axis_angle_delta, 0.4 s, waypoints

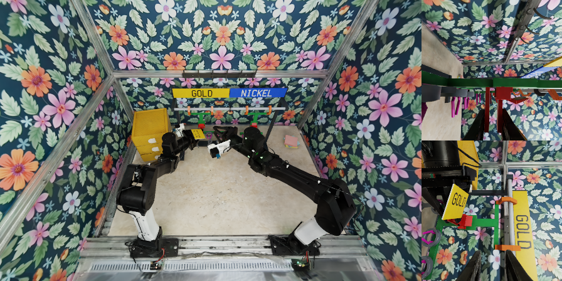R 393 35 332, 68 73 -7, 6 4 100, 30. L 467 108 242, 64 -76 4, -5 0 100, 16. Camera -117 68 886, 63 -1 -77, -1 -100 0

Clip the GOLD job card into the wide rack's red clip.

right position: -0.6 0.6 -3.9; rotation: 0.80 0.10 0.59 11.3; gripper: 2.0
left position: 0.0 0.0 0.0; gripper: 0.2
